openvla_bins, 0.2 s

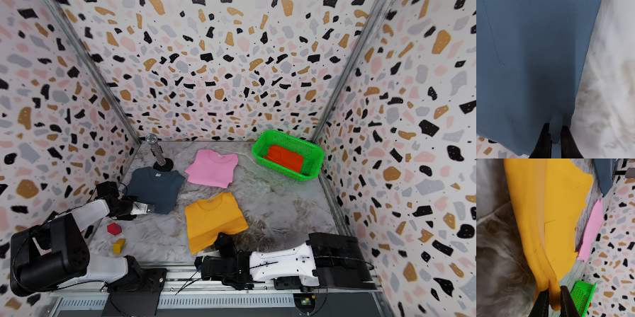R -66 313 669, -32 -19 93, -28 -92 -29, 9. L -475 234 799, 1 27 96, -6 96 -27, 9. Camera 798, 1 -64 -77

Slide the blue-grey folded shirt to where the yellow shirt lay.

127 114 121 154 119 134 0 128 128 128 128 128 128 0
